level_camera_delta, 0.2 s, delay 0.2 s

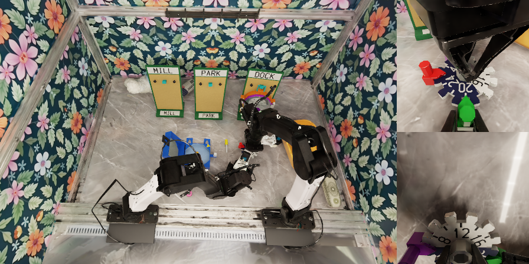R 229 937 468, 1 100 -1, 0 -1 -100, 21. L 200 949 417, 46 32 83, 87 2 -49, 16. Camera 990, 0 86 51, 100 0 0

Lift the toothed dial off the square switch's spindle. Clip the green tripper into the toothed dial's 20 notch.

R499502494497500500489 L502497508500498499497
